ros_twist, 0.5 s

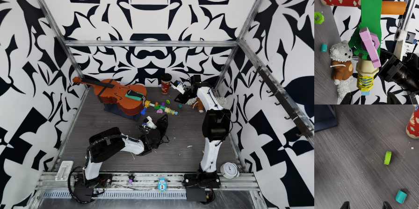R 480 -187 167, 32 55 -77, 81 -58 -8, 32. L 321 -102 171, 92 -38 0, -1 -3 100, 35. Camera -137 -39 897, 61 -1 -79, 0 -100 1

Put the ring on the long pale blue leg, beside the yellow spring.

right_twist: {linear: {x: 0.084, y: 0.037, z: -0.099}, angular: {x: -0.21, y: 0.05, z: -0.29}}
right_gripper: {position: 0.031}
left_twist: {linear: {x: 0.000, y: 0.000, z: 0.000}, angular: {x: 0.00, y: 0.00, z: 0.00}}
left_gripper: {position: 0.035}
